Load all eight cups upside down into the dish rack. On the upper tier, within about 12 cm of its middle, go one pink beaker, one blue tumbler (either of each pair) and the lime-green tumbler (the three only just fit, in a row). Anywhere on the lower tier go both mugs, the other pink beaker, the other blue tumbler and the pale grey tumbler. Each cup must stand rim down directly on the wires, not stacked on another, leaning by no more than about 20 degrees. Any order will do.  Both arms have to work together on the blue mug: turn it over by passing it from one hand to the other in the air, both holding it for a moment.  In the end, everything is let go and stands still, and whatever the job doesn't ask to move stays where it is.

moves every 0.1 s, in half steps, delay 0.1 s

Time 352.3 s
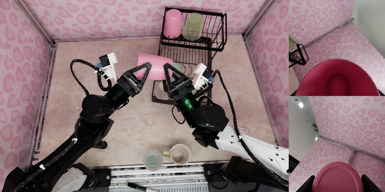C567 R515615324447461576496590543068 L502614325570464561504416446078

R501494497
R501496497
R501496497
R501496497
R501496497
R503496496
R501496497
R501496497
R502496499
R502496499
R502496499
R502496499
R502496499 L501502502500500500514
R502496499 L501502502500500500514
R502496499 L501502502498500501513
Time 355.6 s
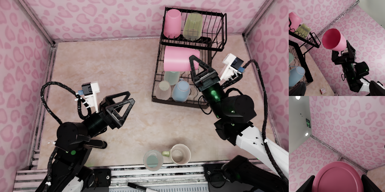C567 R538617333446469578526582551068 L489628302580483558526423442090

R534578523494502433490 L538578439513516547500
R519576524493500431490 L544578443514518549500
R516568526496500432490 L545578447516516548500
R522554525499500433490 L537574451519514549500
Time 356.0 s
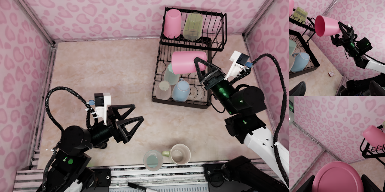C567 R546625337442488581551572547068 L496638292588499547534433435090

R526554525500500435490 L532566454521514548500
R531560524499500433490 L525558453524514546500
R535568524496498432490 L521550453526514545500
R539570522494498433490 L516544453528516544500
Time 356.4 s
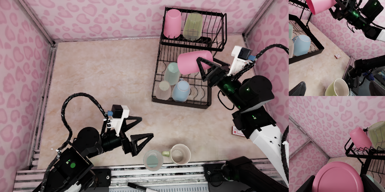C567 R552630341443504582570554546068 L503650283591519537541445427090

R543570522494498433490 L513542455528516544500
R544570520494496433490 L509542457529518546500
R545572521494494433490 L508544455527520547500
R544574520493490436490 L502544456527520547500
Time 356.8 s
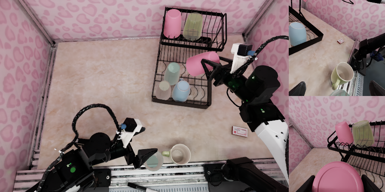C567 R560637345448521583584532544068 L505657274589536529542463417090

R541576517493488438490 L498550458525520548500
R532582513489484445490 L489552458525520548500
R523586510488480447490 L483550459524522546500
R513594511486476456490 L474546464521522545500
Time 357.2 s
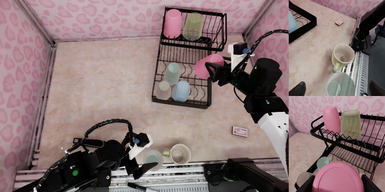C567 R566646348452536580588513546068 L506665266582553521538478410090

R506592511485476463490 L470542468519520540500
R499576507488480473490 L474528477516516530500
R492560506490482481490 L478522484513514525500
R490546507493484486490 L482514491512510519500
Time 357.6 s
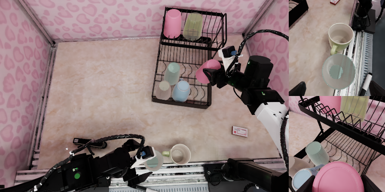C567 R567659351453551572584502554068 L501674259570569516530492405090

R489542508492484489490 L486508494509510513500
R488538507491486491490 L489504492507508510500
R488534504492488493490 L492500493506508508500
R488528502493488495490 L495496494507508505500
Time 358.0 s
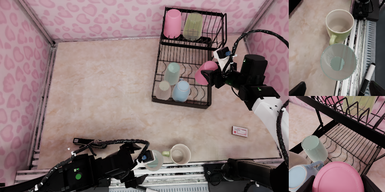C567 R567664352452555569582500557068 L499677258564575515527496404090

R489528501494490497490 L498494496506506503500
R488528502494490497490 L498496496505506502500
R488528502494490497490 L498494496505506502500
R489524501494490497490 L501494497505506502500
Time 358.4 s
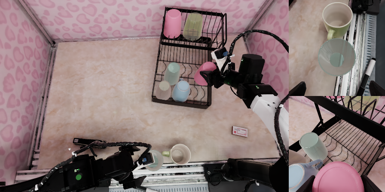C567 R567667353452557567581501558068 L497678257562577514525498403090

R491516500495492498490 L504492498506504499500
R490510498496492497490 L505488502505504497500
R491510496497492499490 L506486503504502495500
R491512496495494498490 L506486503504502495500
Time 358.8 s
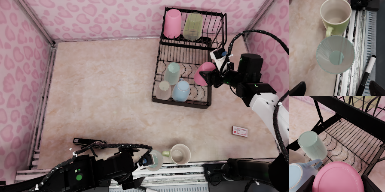C567 R567668354451557566581500559068 L497679256560579513523499403090

R491514496495494498490 L508486503504502495500
R493512495496494500490 L506486503504500495500
R493508495 L506490503
R495504496 L505494502
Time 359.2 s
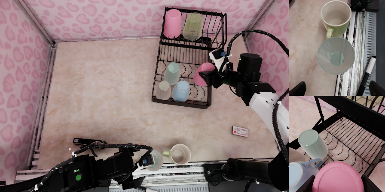C567 R566669353450558564579501561068 L497678256561578514523500403090

R496502497 L504496500
L504496500
L503496501
L503496501
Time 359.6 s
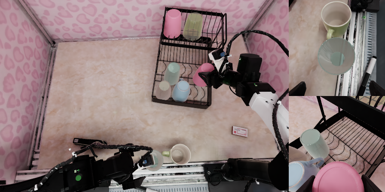C567 R566669353449558563579501562068 L497678256561578515523500403090

hold
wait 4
R490500515 L508510503
R477500530 L516520505
R469504539 L530540509
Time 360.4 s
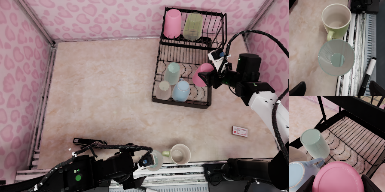C567 R563670354448559562578502563068 L499677257563576515523500403090

R471504544 L538560512
R486518537504508498490 L540572511
R498528530504510500490 L539568509
R506536524506510499490 L534552509
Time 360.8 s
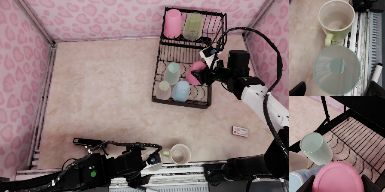C567 R558674358447560560576503565068 L505687259559579514523500403090

R508542516504510500490 L529538507501500493500
R509538509502508499490 L519526506
R508532507502508499490 L513528502
R508526507504506498490 L507528501
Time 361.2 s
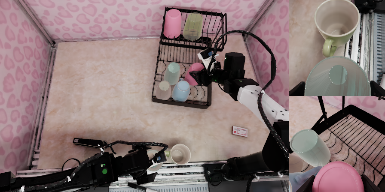C567 R558679360448559561577502564068 L510689260563577515523500403090

R508526507504506498490 L502532499
R509528504502506499490 L496534497498500505500
R508528503502506499490 L495532498498500505500
R508526503502506499490 L494532497497500506500
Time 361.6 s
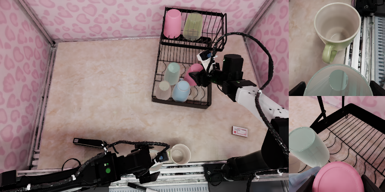C567 R558681360448559562577502564068 L512690260563576515523500403090

R508526503502506499490 L494534497497500506500
R508526503499506498490 L494534497497500506500
R510522502499506498490 L491532496497500506500
R510516502499506498490 L488530495497500506500
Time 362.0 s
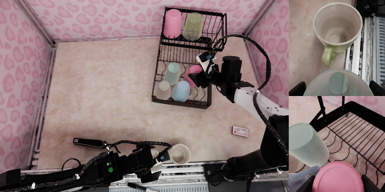C567 R558684360448559562577501564068 L513691261563576515523500403090

R510512502500506500490 L486528494497500506500
R509512500499506498490 L484528495497500506500
R509512500499506498490 L484528495497500508500
R509514500499506498490 L484528495497500508500
